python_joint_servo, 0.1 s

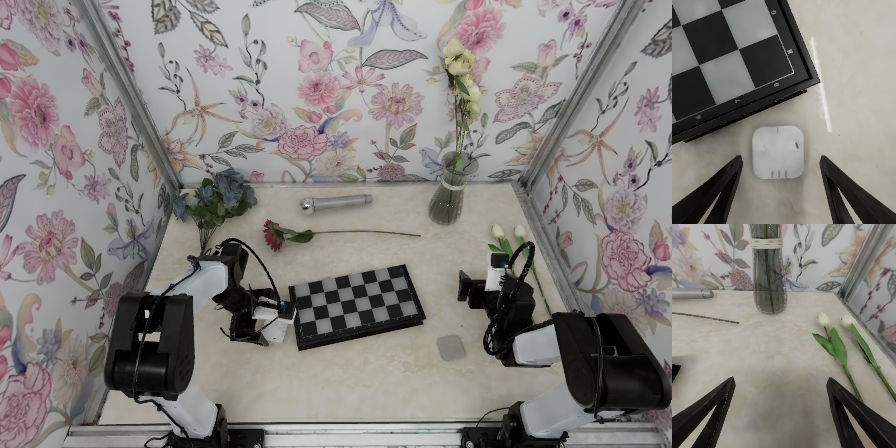R joints -1 90 15 54 0 0, 365 -311 71, 94 -2 -35, -2 -100 1, 95. L joints -4 96 54 -52 25 98, 247 216 37, -9 -42 -90, -98 19 1, 79. Camera -123 48 880, 63 1 -78, 0 -100 -1
right.servo_j([-0.021, 1.578, 0.256, 0.950, -0.005, -0.008])
right.gripper.move(0.095)
left.servo_j([-0.071, 1.671, 0.946, -0.911, 0.438, 1.707])
left.gripper.move(0.079)

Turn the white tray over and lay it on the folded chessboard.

left.servo_j([-0.090, 1.684, 0.908, -0.830, 0.425, 1.657])
